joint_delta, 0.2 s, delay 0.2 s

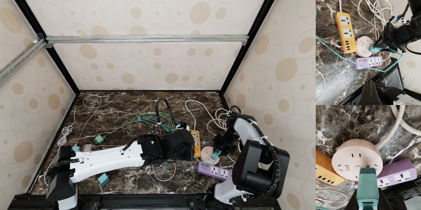R joints -20 91 62 -73 -5 24, 210 -368 88, -17 16 -97, -71 -70 1, 26. L joints -72 111 96 -29 -3 -58, 175 -207 208, 27 -67 -69, -31 -74 60, 0. Camera -60 -58 798, 64 -1 -77, -1 -100 0

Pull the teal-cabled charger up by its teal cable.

R497517501497501497474
